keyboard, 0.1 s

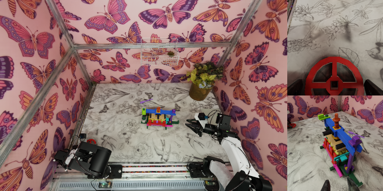R 262 703 351, -84 28 47, 49 0 87, 23. L -384 864 269, -2 72 70, 100 1 3, 95. Camera 885, -1 78 63, 100 2 0

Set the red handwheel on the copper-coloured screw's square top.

-
